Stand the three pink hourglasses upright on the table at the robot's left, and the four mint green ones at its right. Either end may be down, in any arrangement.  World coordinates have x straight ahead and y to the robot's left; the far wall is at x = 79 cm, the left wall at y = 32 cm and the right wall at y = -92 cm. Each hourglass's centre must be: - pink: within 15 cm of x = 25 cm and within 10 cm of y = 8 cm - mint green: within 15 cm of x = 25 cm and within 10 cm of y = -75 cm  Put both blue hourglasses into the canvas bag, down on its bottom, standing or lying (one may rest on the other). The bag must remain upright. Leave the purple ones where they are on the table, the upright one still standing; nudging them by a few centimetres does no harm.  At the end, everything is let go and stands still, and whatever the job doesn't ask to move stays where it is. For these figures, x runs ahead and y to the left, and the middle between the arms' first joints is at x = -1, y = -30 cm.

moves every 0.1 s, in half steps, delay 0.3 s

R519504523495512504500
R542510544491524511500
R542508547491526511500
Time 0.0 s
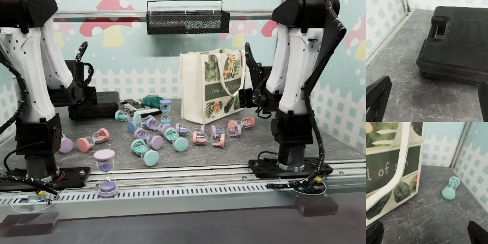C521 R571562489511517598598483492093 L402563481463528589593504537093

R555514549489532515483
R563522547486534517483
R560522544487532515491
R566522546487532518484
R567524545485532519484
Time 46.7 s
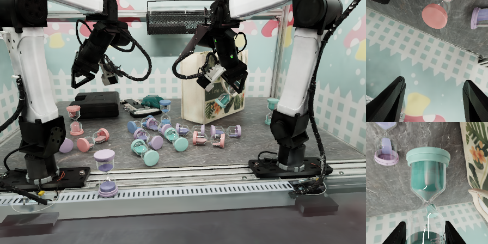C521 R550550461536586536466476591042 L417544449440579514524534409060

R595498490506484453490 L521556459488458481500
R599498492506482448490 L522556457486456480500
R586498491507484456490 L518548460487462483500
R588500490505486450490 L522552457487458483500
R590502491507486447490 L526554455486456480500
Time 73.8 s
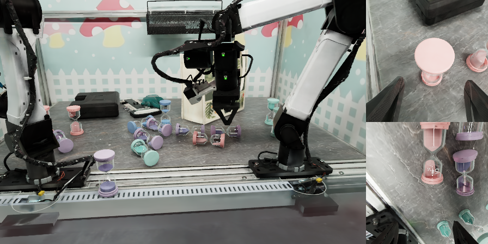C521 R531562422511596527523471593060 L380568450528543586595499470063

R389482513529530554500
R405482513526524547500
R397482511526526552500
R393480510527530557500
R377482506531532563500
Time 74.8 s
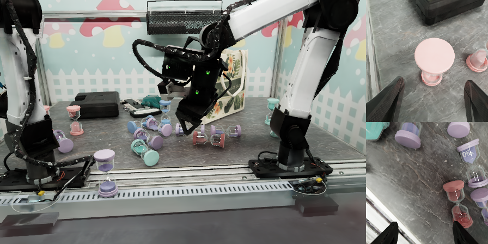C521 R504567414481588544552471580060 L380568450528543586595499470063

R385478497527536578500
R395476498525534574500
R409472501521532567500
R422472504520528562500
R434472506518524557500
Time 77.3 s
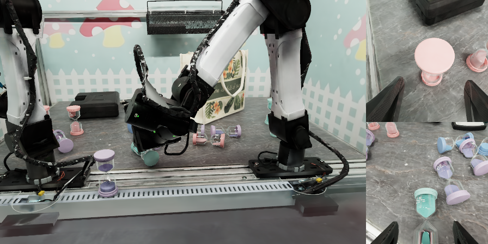C521 R476573409454551573584499553060 L380568450528543586595499470063

R497516510
R492532518
R492532518
R495544520501500494500
R496542516499498493500
R497540514498498495500
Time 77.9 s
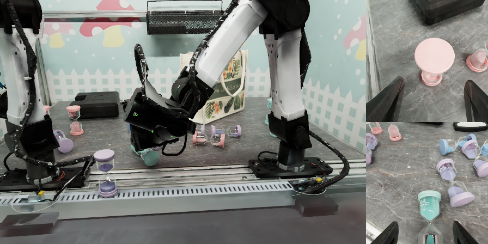C521 R474574410454550573585501553060 L380568450528543586595499470063

R498538515498496495500
R499536513498496495500
R499536511497496494500
R501532507497496494500
R501532507497496494500
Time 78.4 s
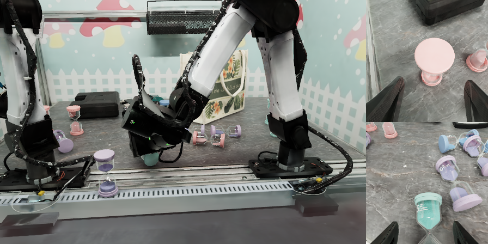C521 R473579413454548575585501552060 L380568450528543586595499470063

R501532507498494492500
R502536508496494491500
R505534507496496491500
R505528503495496493500
R506524501495496493500
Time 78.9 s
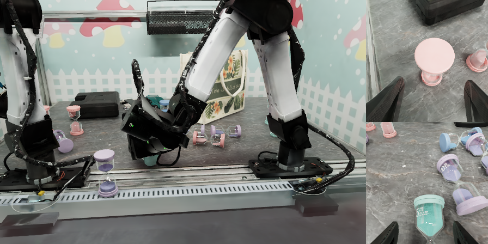C521 R472581414454548575585501552060 L380568450528543586595499470063

R506520501495496493500
R507520499496496491500
R506520501498496492500
R508520502498496492500
R506516501498496495500
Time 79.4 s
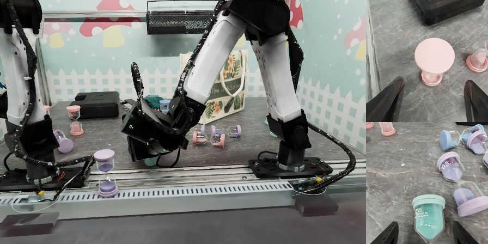C521 R472582414454549574585501552060 L380568450528543586595499470063

R503508499
hold
hold
hold
hold
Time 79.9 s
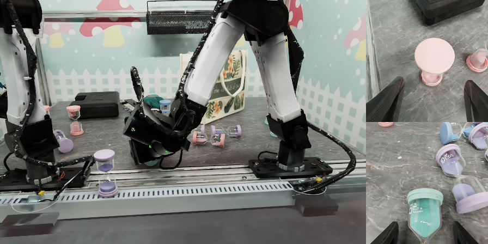C521 R473585415454551573584498554060 L380568450528543586595499470063

hold
R500498500500500500460
R502498501500500500460
R502498501500502500460
R502498501500500500462
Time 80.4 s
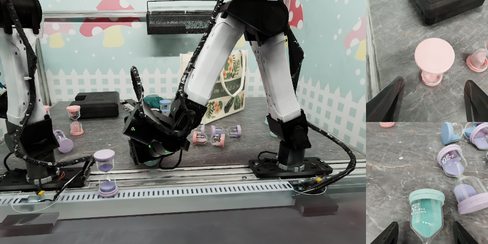C521 R472585414454551573584499554041 L380568450528543586595499470063

R502498501500500500462
R502498501500500500462
R500478500
R500458500
R502430501
R499400502
R491402500
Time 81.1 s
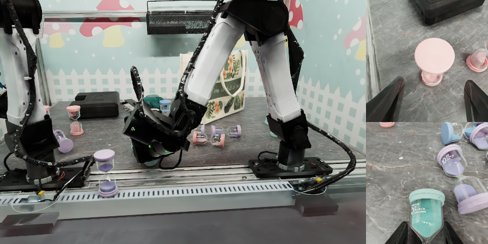C521 R473585415455551573584498554039 L380568450528543586595499470063

R506406510495502502490
R529418521491502492490
R547418531486502488490
R535428524490502494490
R541440525486502492490
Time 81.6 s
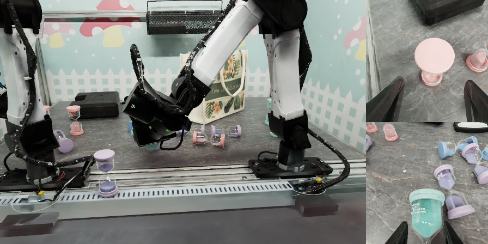C521 R475572416456554572584498554039 L380568450528543586595499470063

R553456528485500487490
R568456534479500484490
R555456529483500490490
R560464525482500487490
R565474523479498484490
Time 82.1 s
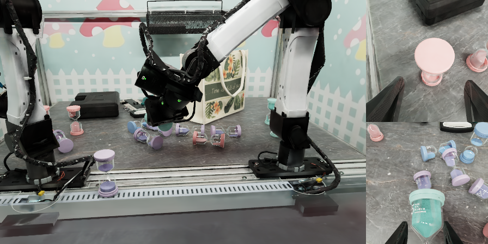C521 R485562423462563568586496551038 L380568450528543586595499470063

R576474527476500482490
R561470523481500489490
R562470517481498489490 L501482489502498504500
R565472516479498488490 L505462480504498509500
R575470522476498489490 L509444473506498513500
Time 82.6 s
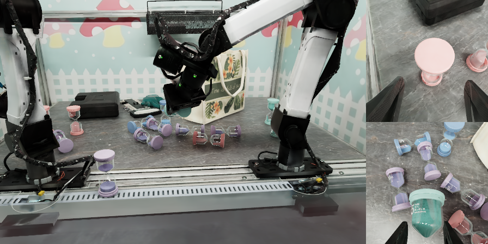C521 R499558430472574561588494548038 L380568450528543586595499470063

R559468517482498492490 L508450477505498512500
R558468512482498492490 L530454480505506512500
R561470510480496491490 L550454485503512511500
R574470515478498490490 L564446484505516516500
R562470512483498493490 L554454487504512514500
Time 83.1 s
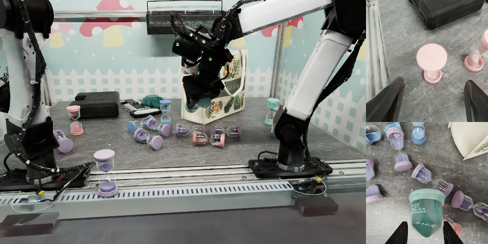C521 R512556435481583552589492546038 L382561447524543587596506471063

R560470504481496494490 L566472494499518511500
R564472504480496491490 L575490501494524506500
R577470507477498492490 L588496504492528507500
R561470502482498495490 L566500501492520507500
R561472498482496495490 L563504499491520508500
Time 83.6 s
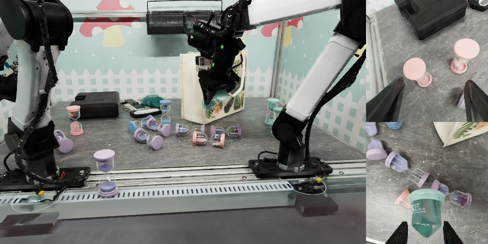C521 R526555439491591541590490543038 L393553446529543586591515461063

R564472497481496494490 L567512499489522507500
R578472501479498493490 L580516502486526508500
R558472499485496494490 L556514499490518506500
R557476493482492495490 L552514497488516505495
R562476492481494494490 L557516498487518506495
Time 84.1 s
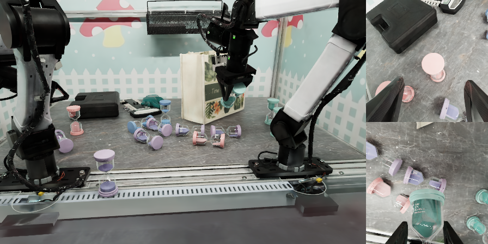C521 R542552443500596529592489538038 L409552447543547577580519443063

R580476497479498493490 L574516499486524508500
R553480496482496495490 L551512499490516506500
R552482490482492495490 L545512498490512506500
R558482491480492495490 L548514500489514507500
R579480494478498494490 L566514501488522509500
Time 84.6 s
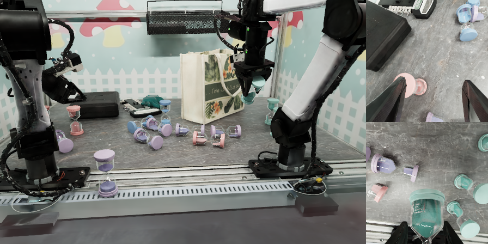C521 R556550444506598519593487534038 L422553448554552566569518430059

R559480494482496495490 L546510503492516507500
R554484489481494496490 L542510508493514508500
R561484486480494495490 L547506511495516509500
R582484489476500493490 L564504509494522510500
R563484490480496495490 L546498512497514510500
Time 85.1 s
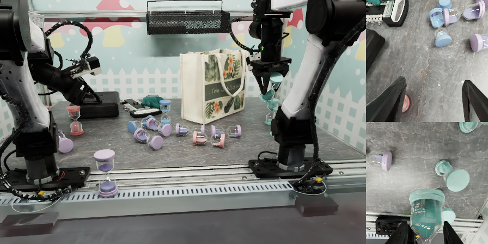C521 R569549445511599506593487534038 L434557446562558553557513419059

R562488487480494495490 L546496517500512509500
R570490482477494496490 L553496516500516509500
R583492480475498495490 L569498516499522511500
R567492483478496494490 L552494518502514508500
R560502479477494496490 L554494519502514508500
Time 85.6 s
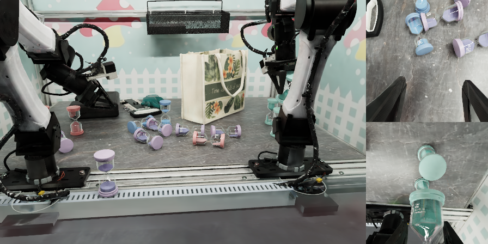C521 R584549444514599493594489531038 L448560444567564537541510409059

R562510476473496499490 L560496516502514508500
R573518473468498500490 L576500516500520509500
R561512477473498499490 L560496516503514506500
R551522479476496498490 L559496517503512506500
R547532478478496499490 L567496515503514506500
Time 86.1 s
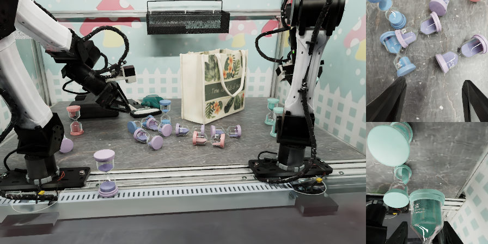C521 R599553441515596476595492529038 L462562443570569521523506403059

R553548472472498500490 L582500514502518508500
R542544471474498501490 L566498514504514505500
R526552474477496501490 L563500515504512505500
R516558477481494501490 L569500512502512504500
R511572472480496503490 L584504511502516505500
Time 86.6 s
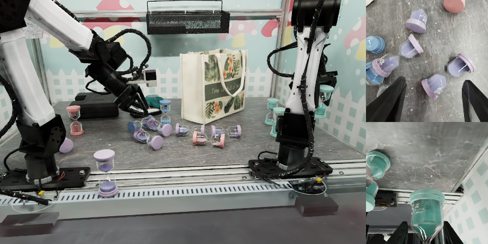C521 R610561438514591461596497528038 L476565441569572508508503400059

R510558478483496502490 L568500509503514502500
R508544486490498501490 L567502508505512503500
R506532494 L572504507505512503500
R502532492 L584508506502514504500
R500528488495498502490 L572506507503512502500
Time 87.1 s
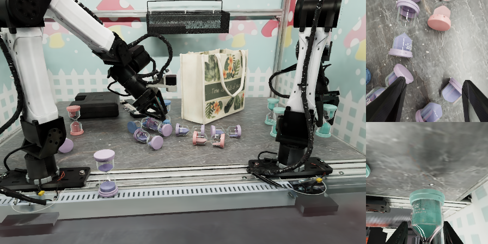C521 R612574434515587453595500530038 L489568439567574497496500400059

R500520488495498502490 L560506509503508502500
R499512490495498502490 L551504508503506502500
R500508488492498502490 L549504507503506502500
R498508487491500504490 L544504507503506502500
R495506484491500504490 L536504509
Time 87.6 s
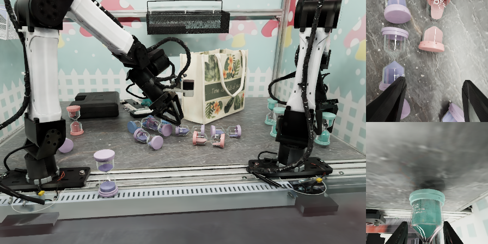C521 R612580435516588455595498530038 L501571437564576489485498401059

R495502484491500504490 L532502509503502502500
R494502483491500504490 L527502509
R494504483491500504490 L526500510504502500500
R494504483491500504490 L525502509
R494506483492500502490 L526502508503502502500
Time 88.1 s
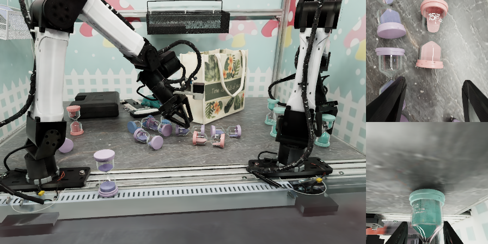C521 R613581436516588455595498530038 L507573436563577486481498402059

R494506483491500504490 L523500508
R494506483493500505490 L517498510
R493506484493500505490 L510498510
R493506484493500505490 L507500511
R493506484493500505490 L507498511
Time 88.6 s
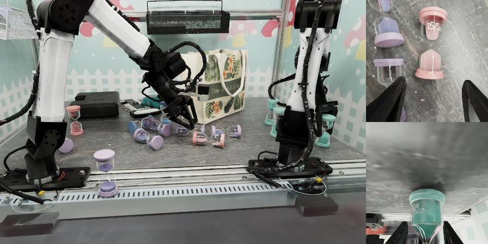C521 R613581435516588455595498531038 L510573436562577485479498402059

R495506485494500503490 L507498511
R494506487494500503490 L507498508
R494506487493500505490 L502500504
R494506487494500506490
R494506487494500506490
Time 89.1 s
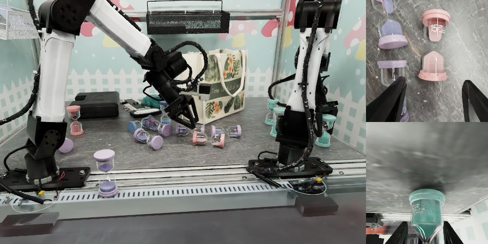C521 R613581435517587454595498531038 L511573437562577486479499402059

R494506487494500506490
R494506487495502504490
R493506489495502504490
R496504495497502501526 L510516494
R499500502500502500526 L518534492
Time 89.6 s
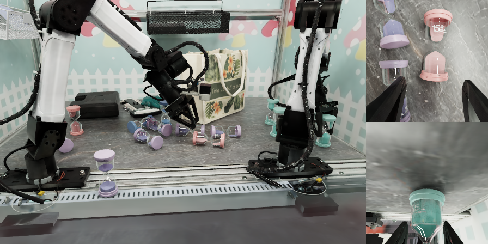C521 R613581435517587454595498531038 L511573437562578486480499402059

R499500502500502500524 L523546492
R501494503 L520552493
R497480505 L514550496
R495466509 L511546497
R494448515 L510538499
R494438515 L508532498
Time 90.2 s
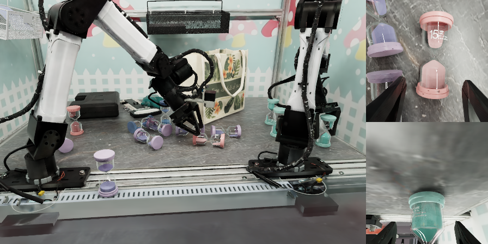C521 R613582435517587454595498531063 L515580436561578485479498402059

R490444510 L504526498
R486448504 L499520497
R485452503 L495516497
R486452504 L495512497
R488454505 L493512496
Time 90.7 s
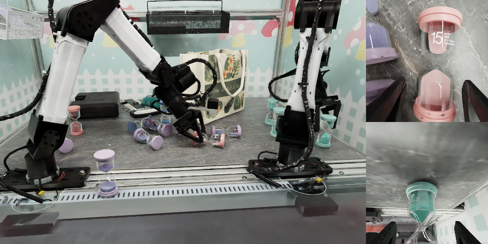C521 R614576438517587454595498531063 L517584436562578486479499402059

R486456504 L491514495
R488456505 L491514495
R487456506 L493510496
R488460505 L497504498
R487466502
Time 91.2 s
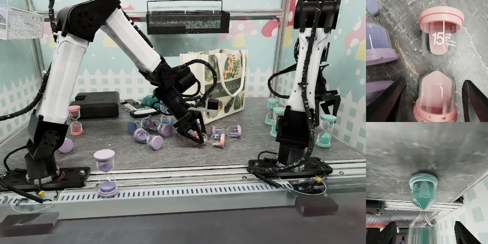C521 R613572439517587453595498531063 L517585436562577486479499402059

R488470500
R488474500
R490474501
R490474501
R492476502
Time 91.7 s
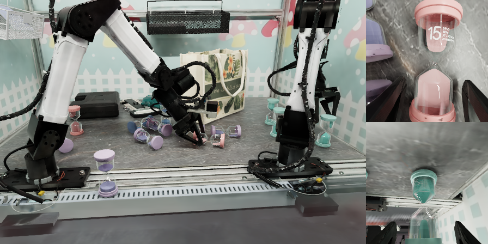C521 R613571439517586452595499531063 L517586435562577486479499402059

R493482501
R496492500
hold
hold
hold
